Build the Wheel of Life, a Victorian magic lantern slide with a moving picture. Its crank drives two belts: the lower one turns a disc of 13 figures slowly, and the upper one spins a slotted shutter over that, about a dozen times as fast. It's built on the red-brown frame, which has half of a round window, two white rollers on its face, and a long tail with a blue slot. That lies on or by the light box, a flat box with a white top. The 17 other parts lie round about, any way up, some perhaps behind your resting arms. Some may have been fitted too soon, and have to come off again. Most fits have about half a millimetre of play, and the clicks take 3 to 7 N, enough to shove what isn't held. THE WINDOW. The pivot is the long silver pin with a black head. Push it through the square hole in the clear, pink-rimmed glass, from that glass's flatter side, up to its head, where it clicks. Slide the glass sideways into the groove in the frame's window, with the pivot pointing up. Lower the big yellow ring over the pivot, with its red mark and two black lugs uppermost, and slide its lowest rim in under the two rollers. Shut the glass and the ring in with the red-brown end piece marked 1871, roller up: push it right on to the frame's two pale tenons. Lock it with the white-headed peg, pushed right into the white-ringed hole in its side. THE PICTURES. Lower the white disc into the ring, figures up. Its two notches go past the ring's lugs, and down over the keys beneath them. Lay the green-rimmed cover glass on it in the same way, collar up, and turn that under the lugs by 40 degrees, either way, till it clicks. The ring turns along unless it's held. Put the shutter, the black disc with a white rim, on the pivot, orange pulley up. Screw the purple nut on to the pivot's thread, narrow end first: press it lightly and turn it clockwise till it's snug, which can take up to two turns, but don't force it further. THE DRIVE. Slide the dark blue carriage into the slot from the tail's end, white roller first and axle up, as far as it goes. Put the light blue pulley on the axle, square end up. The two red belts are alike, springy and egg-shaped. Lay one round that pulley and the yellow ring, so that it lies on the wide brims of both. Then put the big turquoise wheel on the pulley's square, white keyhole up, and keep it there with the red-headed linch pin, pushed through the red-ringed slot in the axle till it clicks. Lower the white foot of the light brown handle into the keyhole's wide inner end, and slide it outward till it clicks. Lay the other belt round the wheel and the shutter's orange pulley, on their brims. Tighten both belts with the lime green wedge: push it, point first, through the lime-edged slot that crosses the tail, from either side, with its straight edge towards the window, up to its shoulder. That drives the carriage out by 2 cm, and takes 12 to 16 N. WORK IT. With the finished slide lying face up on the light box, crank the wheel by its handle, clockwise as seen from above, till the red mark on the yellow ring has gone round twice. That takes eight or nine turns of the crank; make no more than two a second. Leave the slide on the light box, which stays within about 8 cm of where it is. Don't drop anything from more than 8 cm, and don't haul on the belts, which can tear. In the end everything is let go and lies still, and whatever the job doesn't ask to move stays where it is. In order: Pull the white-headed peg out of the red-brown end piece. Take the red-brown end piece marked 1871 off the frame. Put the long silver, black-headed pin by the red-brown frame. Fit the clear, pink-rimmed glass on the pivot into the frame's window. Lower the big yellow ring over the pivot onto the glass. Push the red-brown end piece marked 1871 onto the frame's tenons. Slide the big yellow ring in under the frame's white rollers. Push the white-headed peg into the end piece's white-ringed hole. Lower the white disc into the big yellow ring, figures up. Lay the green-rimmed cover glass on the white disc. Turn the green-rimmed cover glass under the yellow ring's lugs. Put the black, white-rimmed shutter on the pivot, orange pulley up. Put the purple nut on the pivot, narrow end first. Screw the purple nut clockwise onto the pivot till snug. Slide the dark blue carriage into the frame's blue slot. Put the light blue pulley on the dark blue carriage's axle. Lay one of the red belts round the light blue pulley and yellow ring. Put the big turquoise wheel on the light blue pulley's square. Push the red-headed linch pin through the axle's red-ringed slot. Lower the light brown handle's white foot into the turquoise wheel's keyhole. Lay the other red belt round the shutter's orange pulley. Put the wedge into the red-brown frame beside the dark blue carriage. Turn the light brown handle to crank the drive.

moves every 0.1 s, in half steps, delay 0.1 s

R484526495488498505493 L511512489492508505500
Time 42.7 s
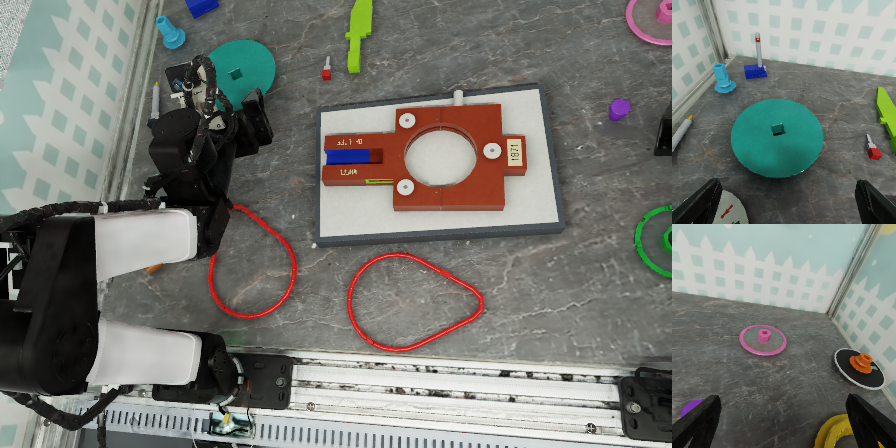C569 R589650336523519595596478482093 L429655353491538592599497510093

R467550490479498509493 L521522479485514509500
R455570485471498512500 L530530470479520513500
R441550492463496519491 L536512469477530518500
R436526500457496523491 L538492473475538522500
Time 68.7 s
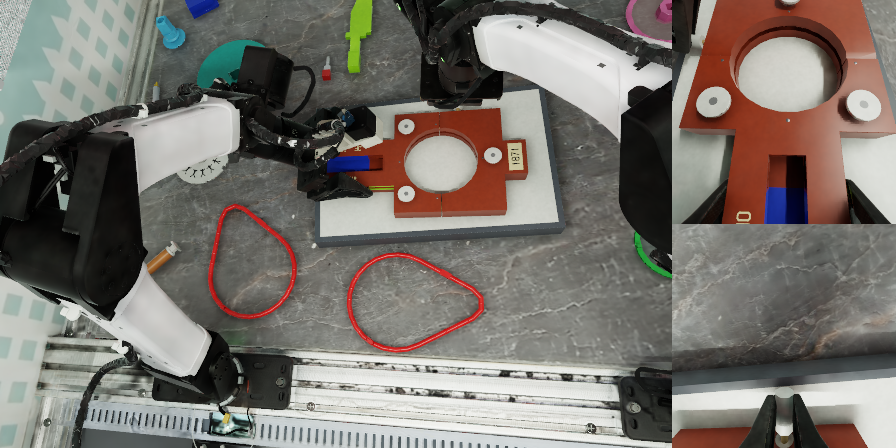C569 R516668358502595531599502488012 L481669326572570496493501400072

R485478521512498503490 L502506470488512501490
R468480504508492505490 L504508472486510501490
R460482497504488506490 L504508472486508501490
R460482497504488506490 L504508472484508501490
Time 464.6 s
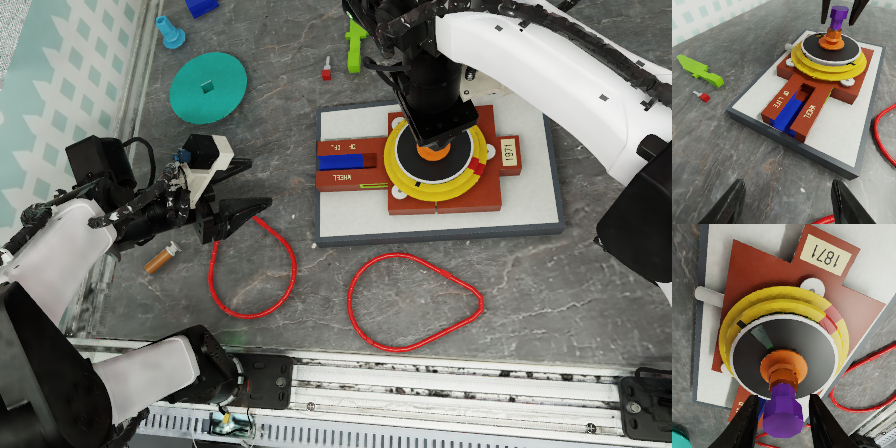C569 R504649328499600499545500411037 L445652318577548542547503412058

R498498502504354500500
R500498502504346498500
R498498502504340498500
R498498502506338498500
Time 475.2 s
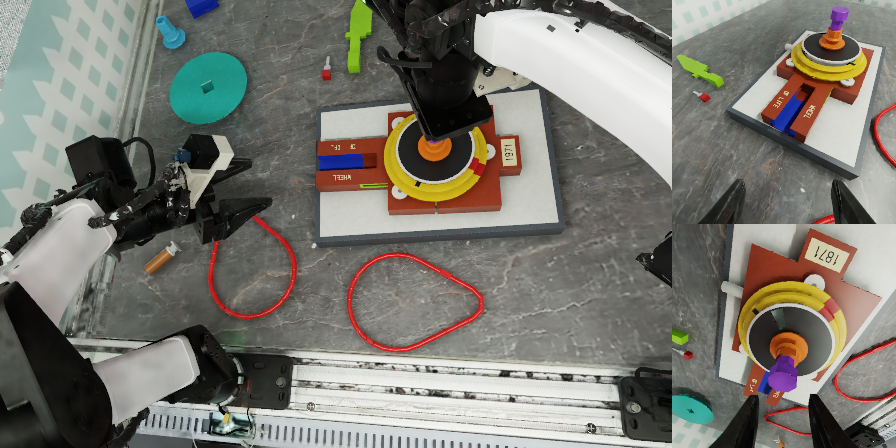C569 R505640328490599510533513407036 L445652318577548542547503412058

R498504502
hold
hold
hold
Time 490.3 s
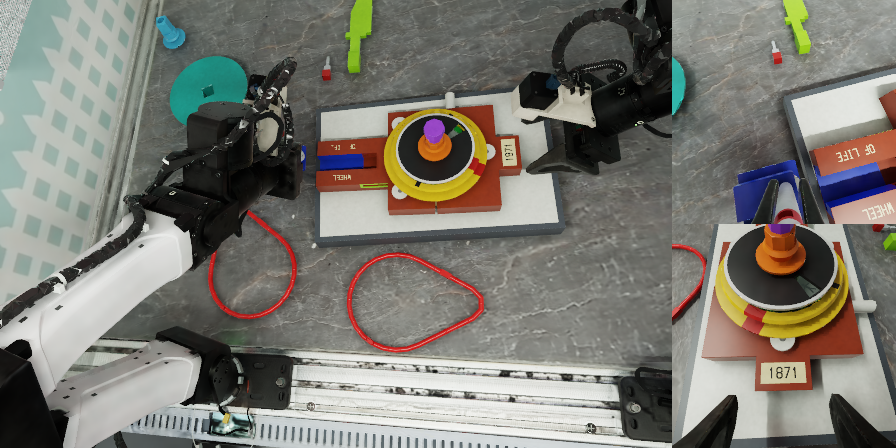C569 R534661327429570503503499600068 L455658332520572566595501470010

L503504488
L501510488
L501508492506498502490
L504506498506498500490
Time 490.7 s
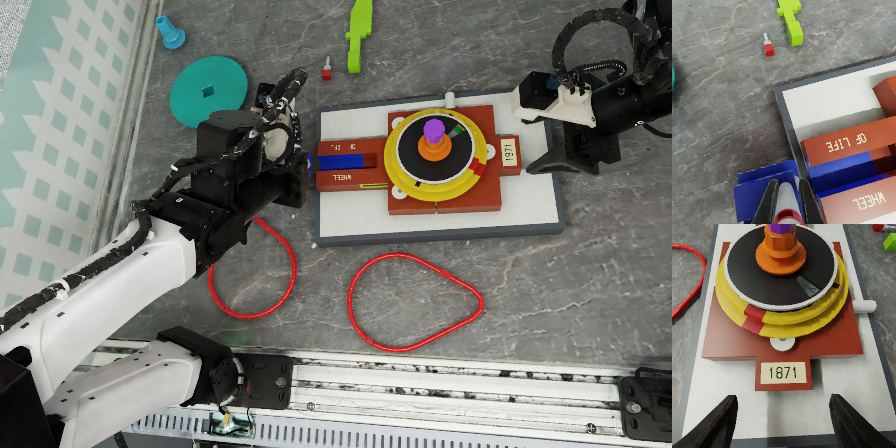C569 R534661327429570503503499600068 L457661330520573565595501469010

L506504502508498499490
L506500504508498499490
L502498502508496499490
L498494504506496500490
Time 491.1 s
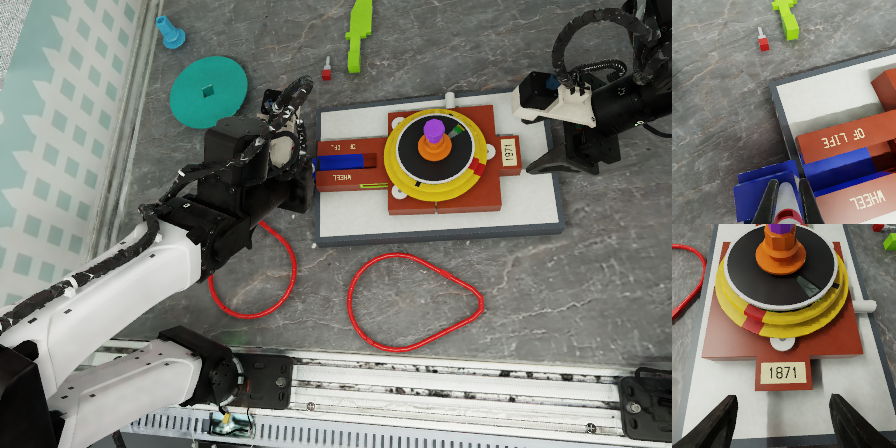C569 R534661327429570503503499600068 L458662329521573565595501469010

L498494504506496502490
L498494504506496502490
L498494504506498502490
L496494502506498500490
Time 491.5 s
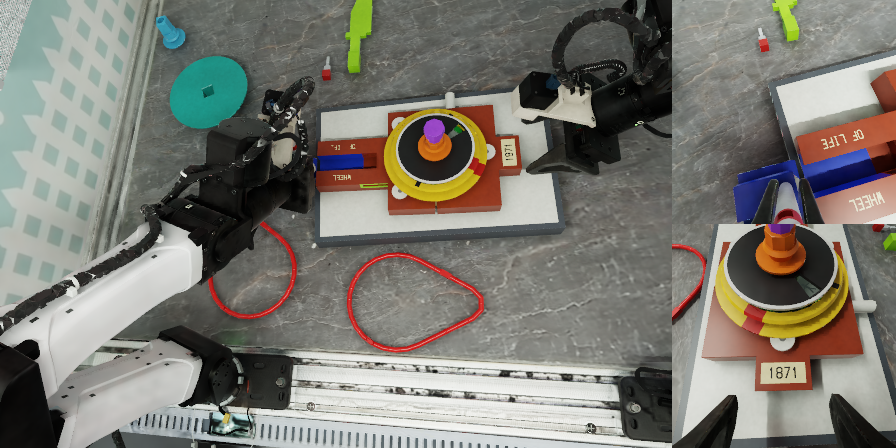C569 R534661327429570503503499600068 L458662330520572566595501470010

L496496500
L498496500
L498492502
L500492502
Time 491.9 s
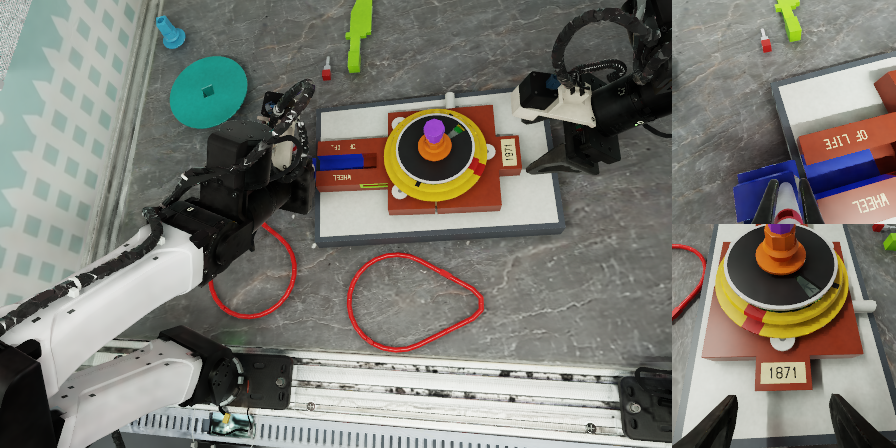C569 R534661327429570503503499600068 L457662330519572567595502470010

L500494500
hold
hold
hold
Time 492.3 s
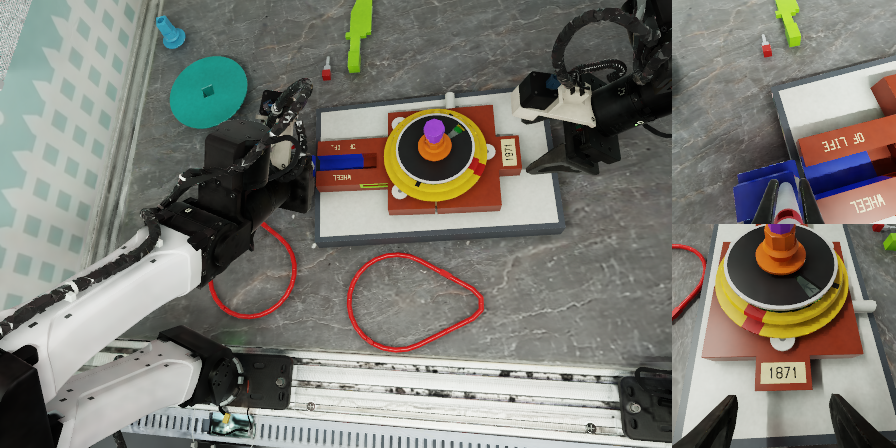C569 R534661327429570503503499600068 L458661330520571568595502470010

hold
R490512499
R480522499498500498500
R474528498
R476534494
R477534492494502498500
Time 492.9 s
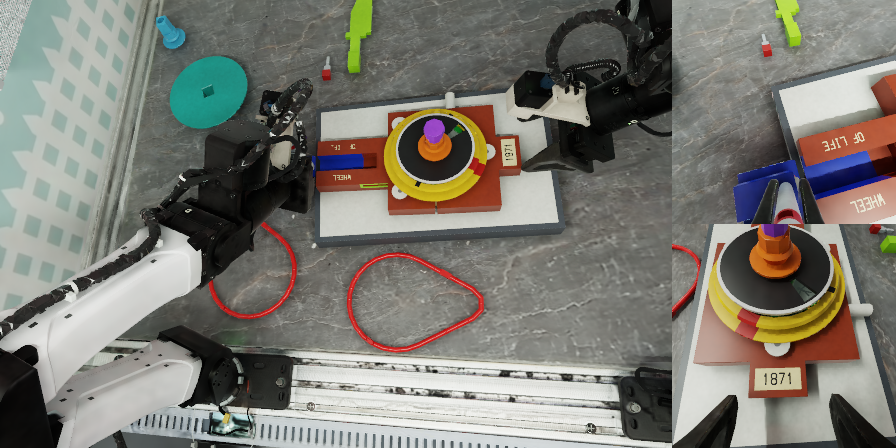C569 R532662328429570504503497600068 L458661330520571568595502470010

R483534489494502498500
R485534487494502498500
R483534487494500498500
R483534487492500499500
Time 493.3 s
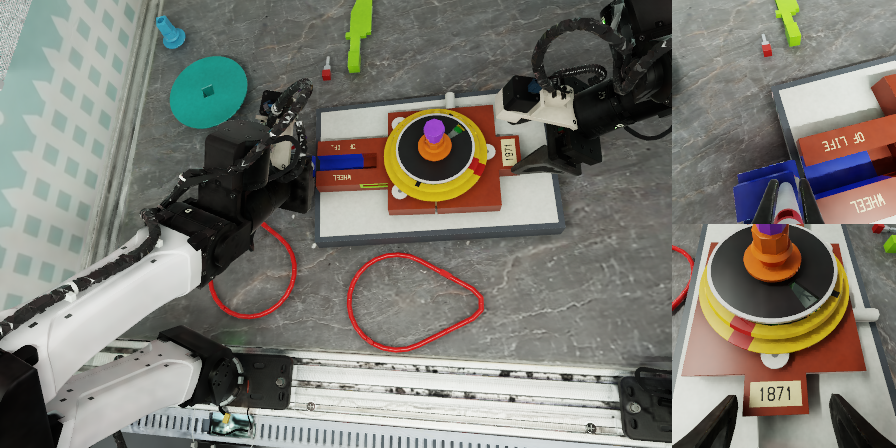C569 R530664328429570505504497600068 L458661330520571568595502470010

R483534487492500499500
R489528487494500498500
R493524486
R497520486494500498500
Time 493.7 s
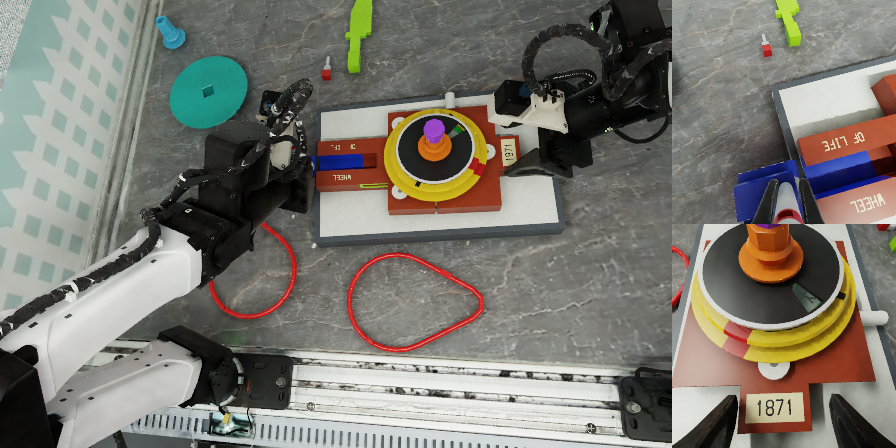C569 R528666329429570504504498600068 L458661330520571568595502470010

R497520484494500498500
R497520484494500498500
R497520484494500498500
R497516486494500498500
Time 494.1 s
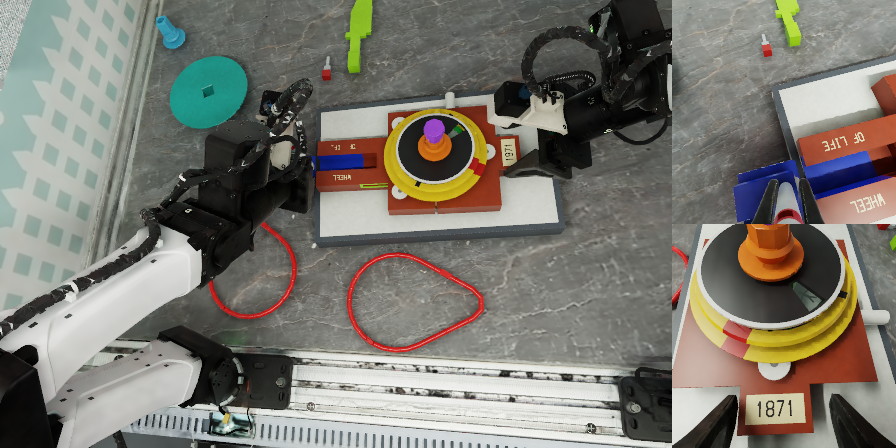C569 R528667328429570504504499600068 L458661330520571568595502470010

R497512492
R500506498
hold
hold
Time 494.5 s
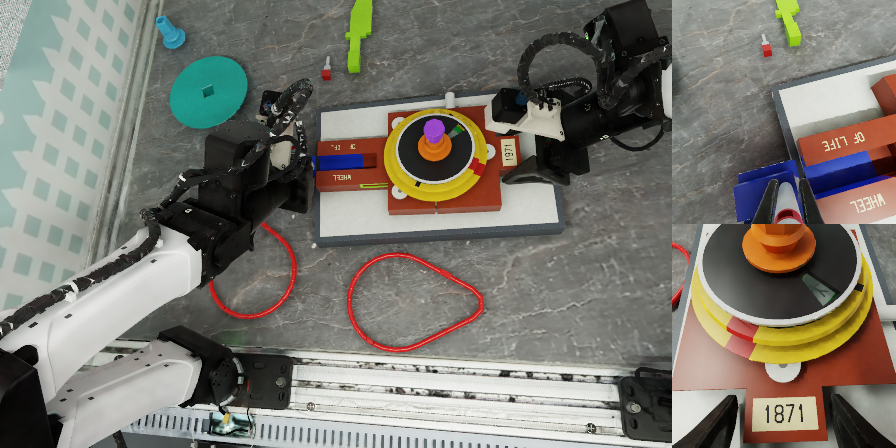C569 R527668327429571503504500600068 L458661330520571568595502470010

hold
R500500500500500500460
R500500500500500500460
R500500500500500500460
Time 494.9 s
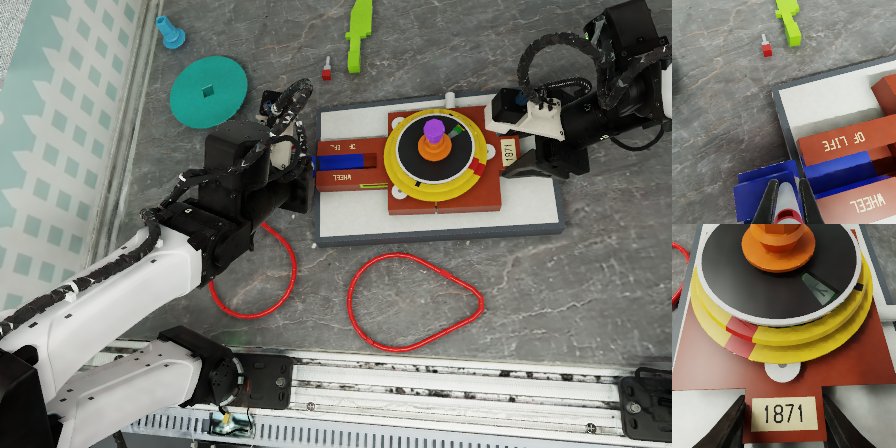C569 R527668327429571503504500600050 L458661330520571568595502470010

R500500500500500500460
R500500500500500500460
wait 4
L500500502
hold
L502500502
L504498502
L506498502
L506500502
L508500501
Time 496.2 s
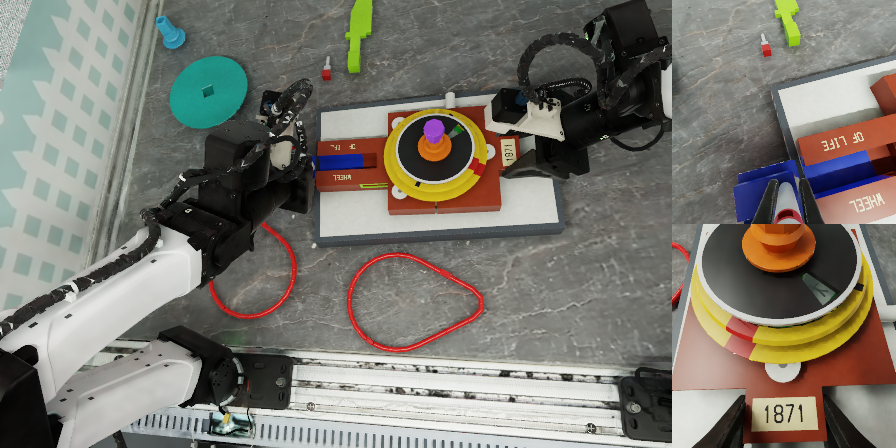C569 R527668327429571503504500600050 L458661330520571568595501470010

L506500502
L506500504
L504498506
L508498505500496502490
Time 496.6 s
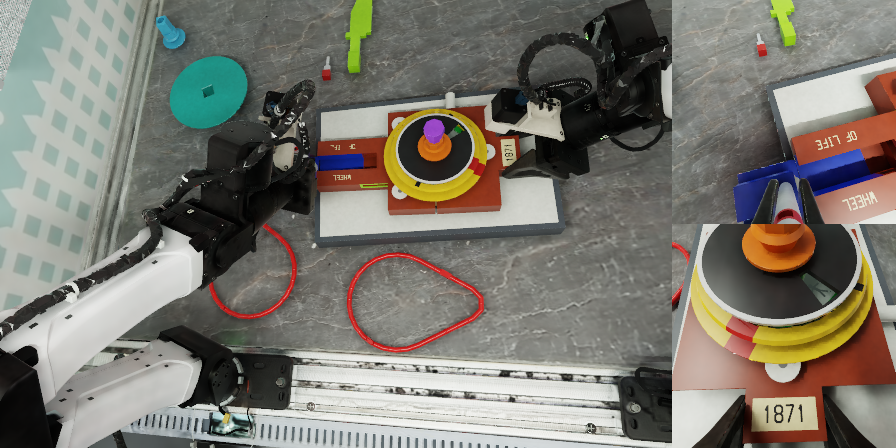C569 R527668327429571503504500600050 L459661329521571567595501469010

L513498507
L517498507
L523496508
L525492508
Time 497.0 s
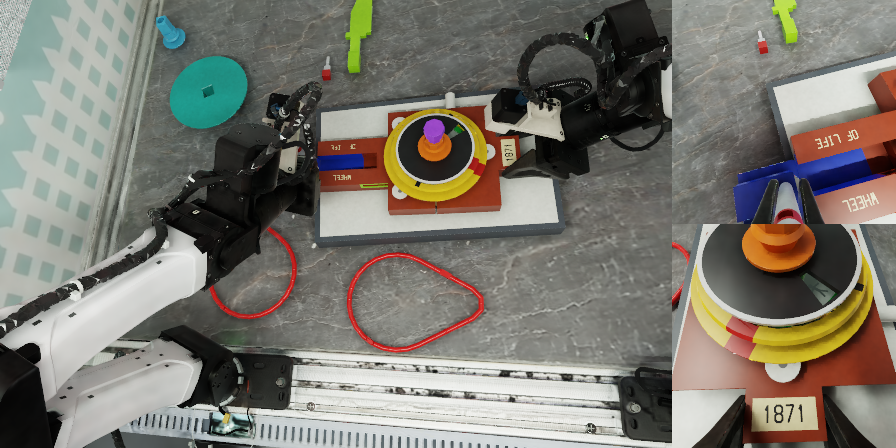C569 R527668327429571503504500600050 L459662329518571568596503471010

L529490510
L535490510
L500500500500500500490
L500500500500500500490
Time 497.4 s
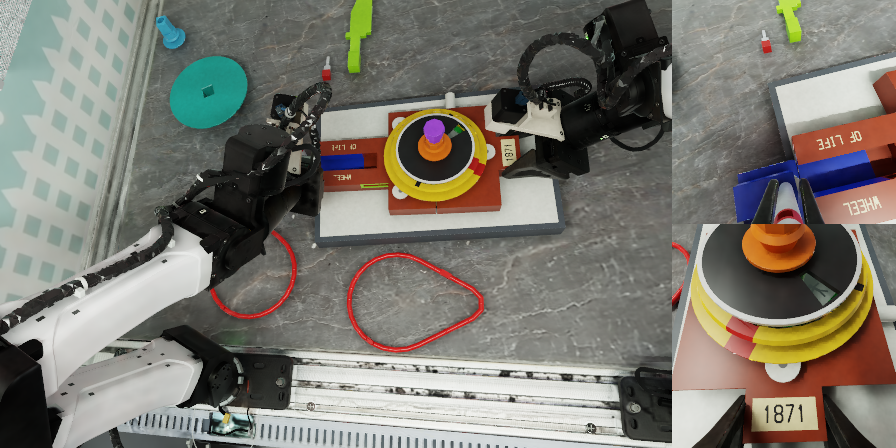C569 R527668327429571503504500600050 L459662329514571569596506473010

hold
L506500498
hold
L498498502500504496490
L488496507500506494490
L487492509501508492490
L492492507502508496490
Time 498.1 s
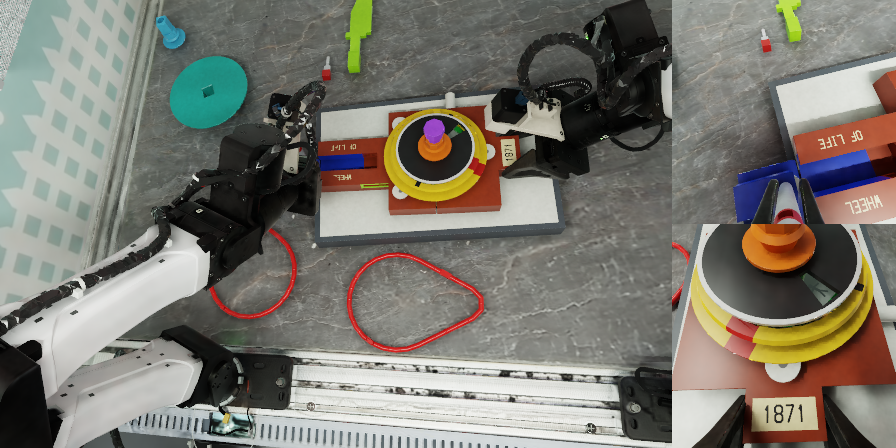C569 R527668327429571503504500600050 L458662329517572568596502473010

L500494504504508498490
L506494504504506500490
L502494506
L500492506
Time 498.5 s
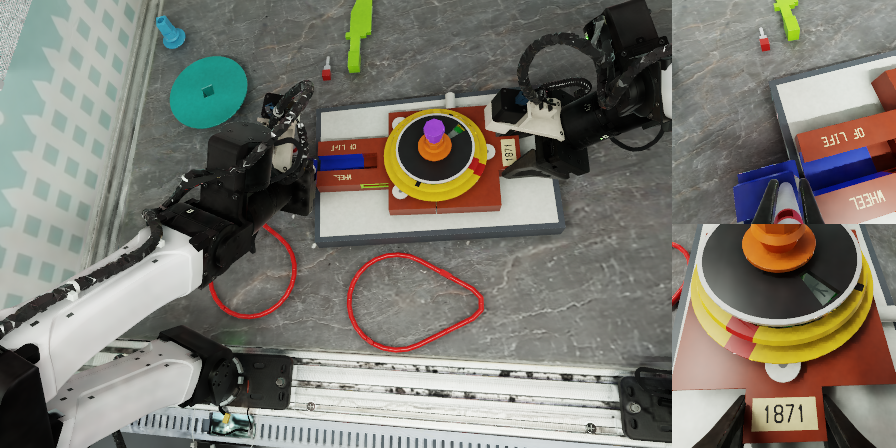C569 R527668327429571503504500600050 L458662329520572567595501470010

L498492506
L498492506
L498494506
L498496504
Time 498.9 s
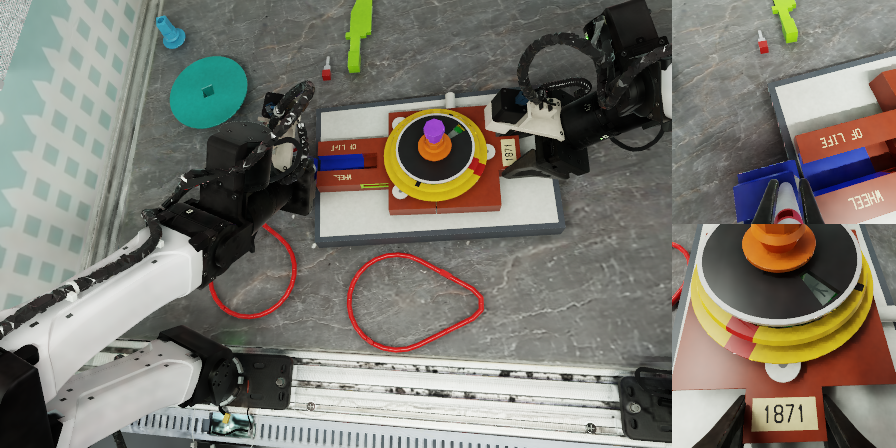C569 R527668327429571503504500600050 L458662329521571567595501469010

L498498504
hold
hold
hold
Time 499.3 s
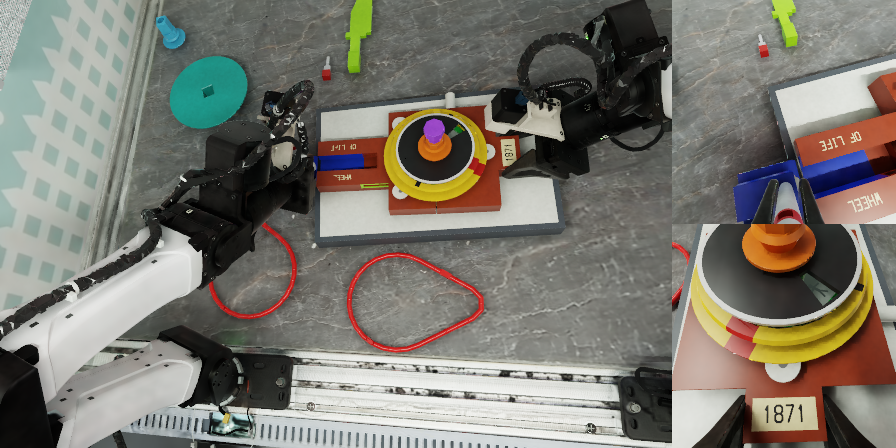C569 R527668327429571503504500600050 L458661330521570568595502469010

hold
L500500500
L502500500
L504500500
L506500500
L506502502
L510502501
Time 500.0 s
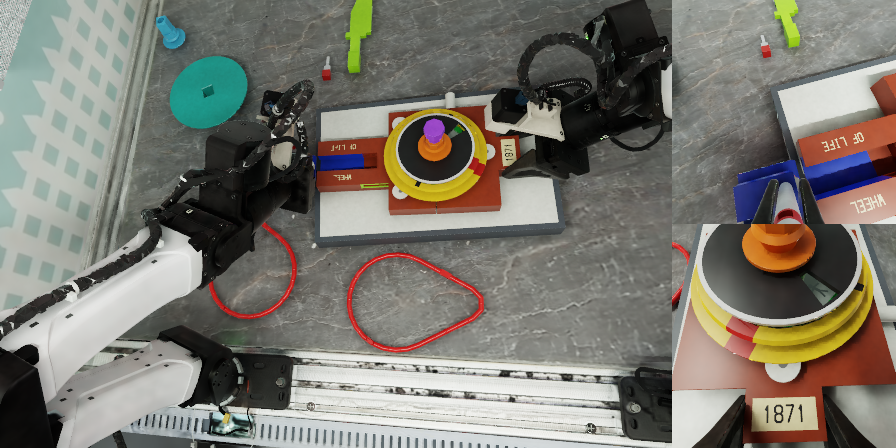C569 R527668327429571503504500600050 L458661330520570568595502470010

L512502499
L512502499
L512502501
L512502501
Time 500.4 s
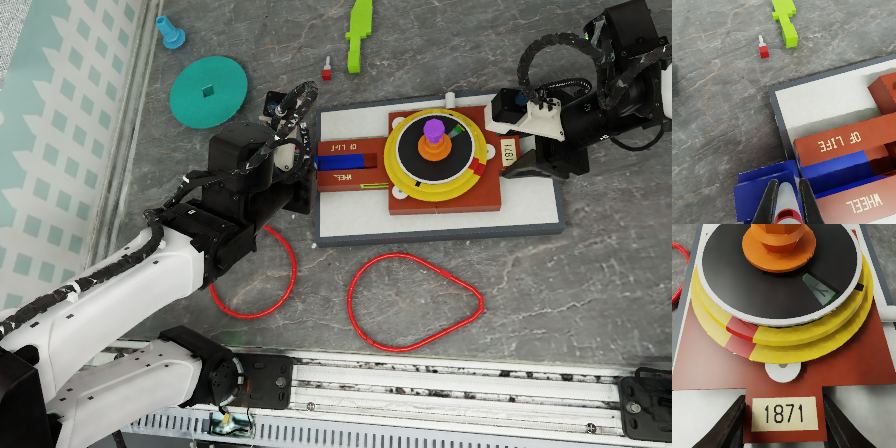C569 R527668327429571503504500600050 L459661330520570568595503469010

L510502503
L508500503
L506498504
L506498504
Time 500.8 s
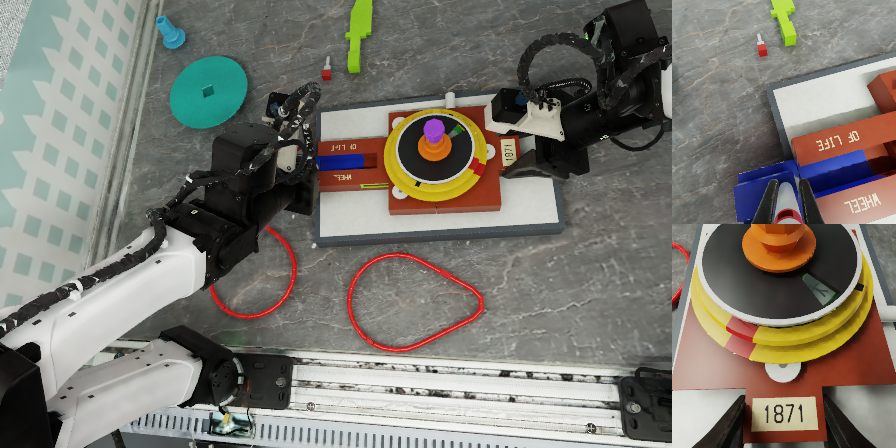C569 R527668327429571503504500600050 L459662329520570568595503469010

L508498503
L506496504
L506494506
L504492506
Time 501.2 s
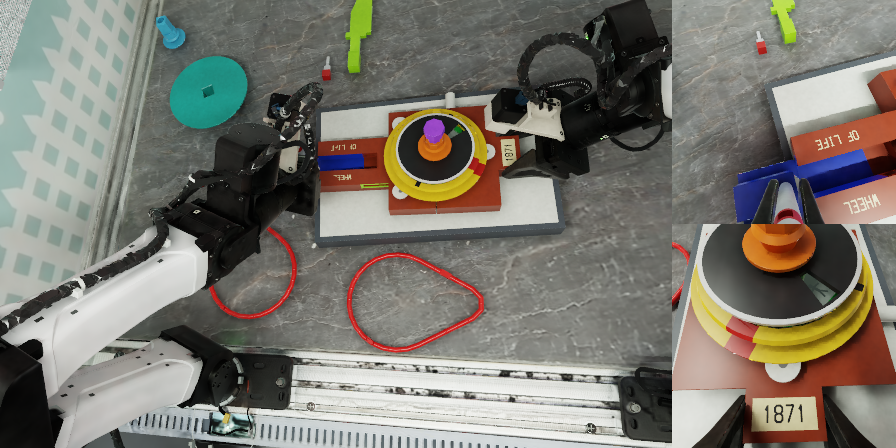C569 R527668327429571503504500600050 L459662329519571568595503470010

L504494506
L504494502
L504496502
L504496500
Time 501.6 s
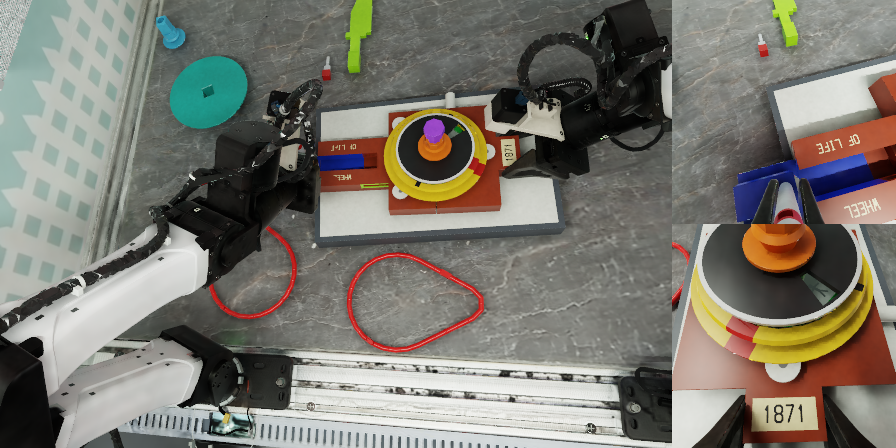C569 R527668327429571503504500600050 L459662330519571568596503471010

L504498500
L504500498
L504500498
L504500498
L504500498
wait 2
L502500496
L502500496
L502500496
L504500496
L506500496
L508500495
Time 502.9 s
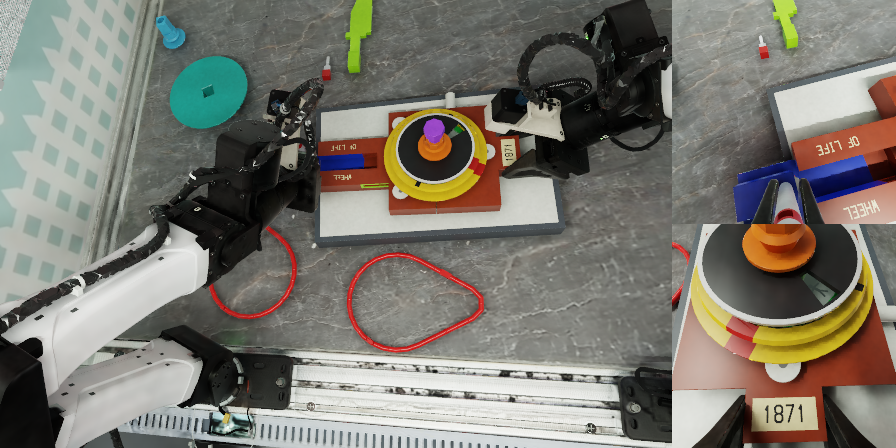C569 R527668327429571503504500600050 L460661330518570569596503471010

L508500495
L508500495
L508500497
L508500497
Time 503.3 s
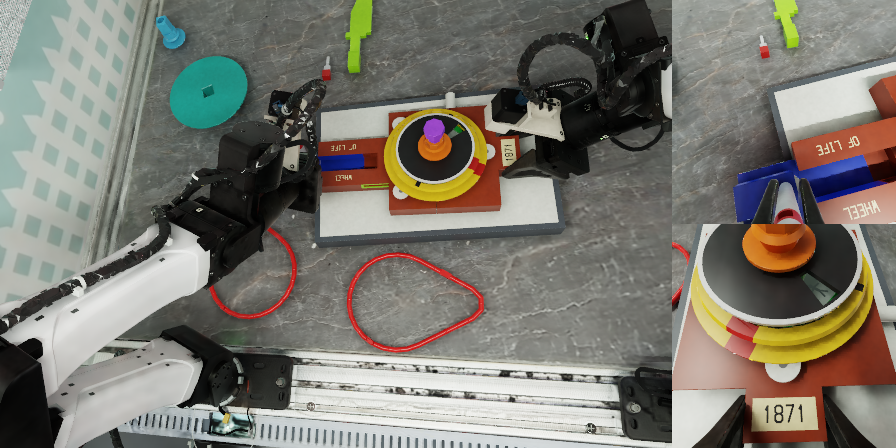C569 R527668327429571503504500600050 L460662330517570569596504472010

L508500497
L508500497
L508500497
L508500497
L506500498
L506500498
L506500498
L506500498
L506500498
L506500498
L506500498
L506500498
L506500498
L506500498
L506500498
L506500500
L506500500
L504500498
L502500498
L500500498
L498500498
L496500498
L494500500
L480502505
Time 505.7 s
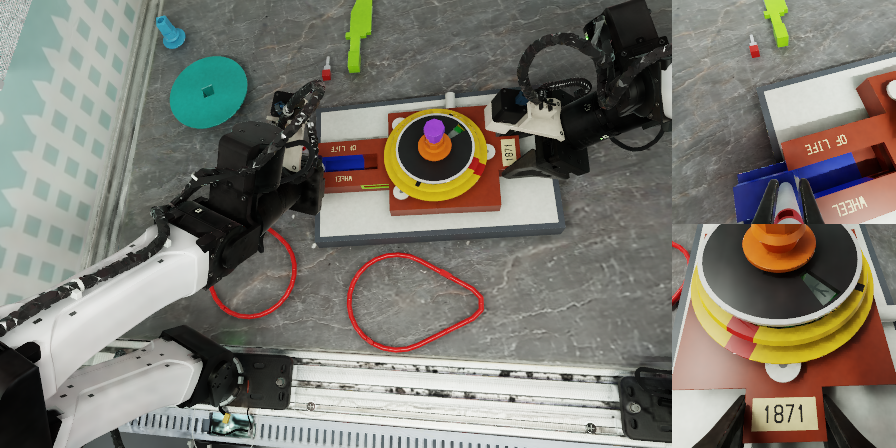C569 R527668327429571502503500600050 L462661329523571567595500468010

L472502508502492506490
L470502508503492508490
L470502508503492508490
L470502508503490508490
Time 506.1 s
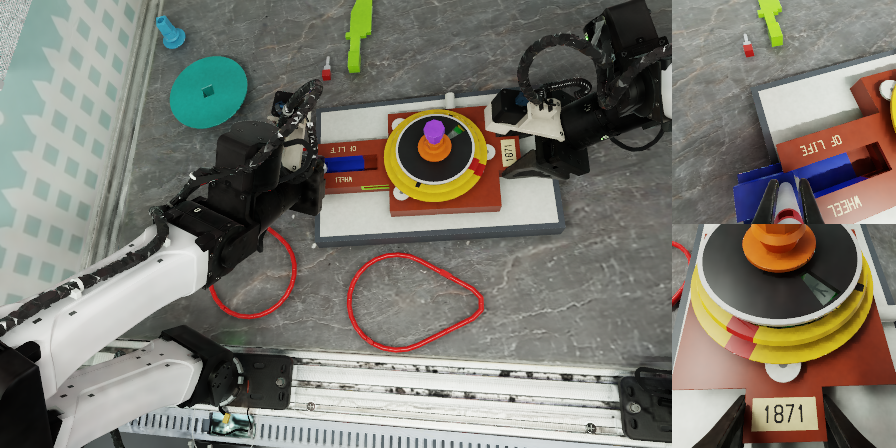C569 R527668327429571502503500600050 L462661329525571566594498467010

L470502508503490510490
L470502508503490510490
L470502508503490510490
L474502506503492508490
L476502506503492508490
L478502503503492508490
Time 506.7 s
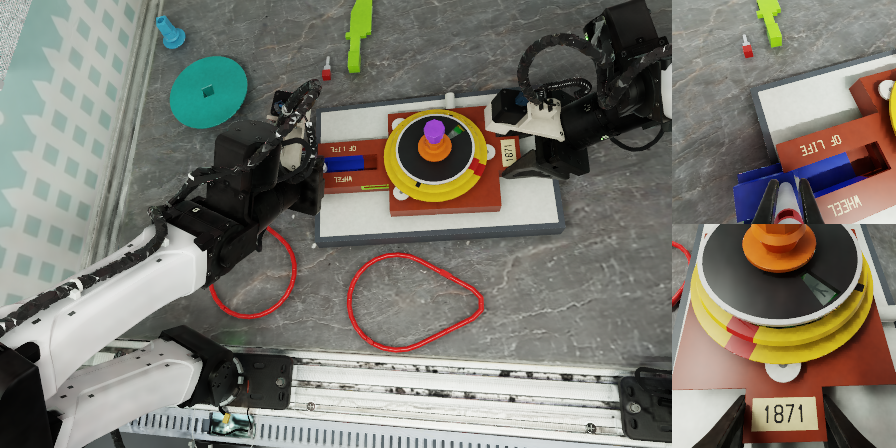C569 R527668327429571502504500600050 L462661329525571566594498466010

L478504503503492508490
L480504503503492508490
L480504503503492508490
L480504503503492508490
L482504501502492506490
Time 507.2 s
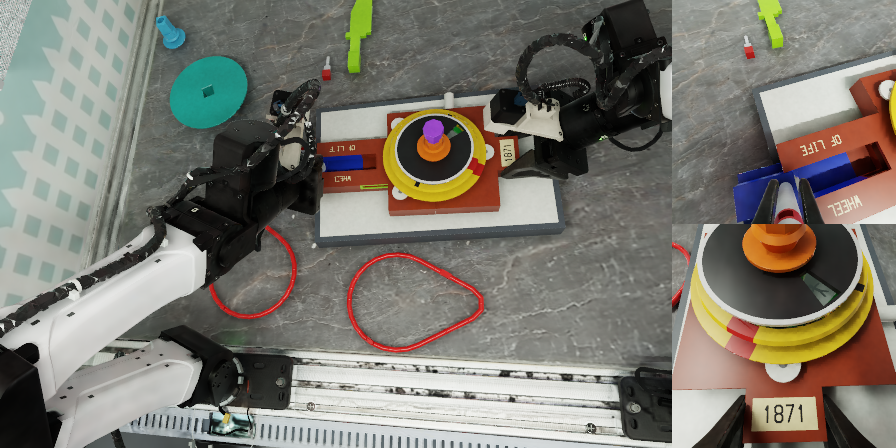C569 R527668327429571502504500600050 L460661329522571567595501468010

L494502500
L512504497
L516506495496506494490
L518506495496506494490
